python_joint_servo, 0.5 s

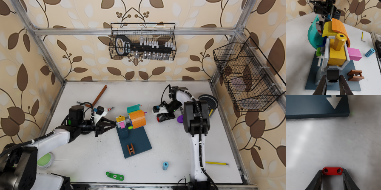R joints 5 139 106 -66 -37 -105, 410 -159 17, -18 59 -79, 95 30 0, 33. L joints -11 82 36 6 57 21, 291 102 155, 25 -90 -35, -91 -34 22, 19. Camera -112 -78 901, 63 3 -78, 2 -100 -2
right.servo_j([0.095, 2.420, 1.853, -1.160, -0.648, -1.831])
right.gripper.move(0.033)
left.servo_j([-0.190, 1.427, 0.634, 0.100, 0.994, 0.373])
left.gripper.move(0.019)

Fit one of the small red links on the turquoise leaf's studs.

right.servo_j([0.096, 2.376, 1.928, -1.277, -0.645, -1.829])
right.gripper.move(0.000)
left.servo_j([-0.223, 1.391, 0.589, 0.181, 0.901, 0.463])
left.gripper.move(0.000)
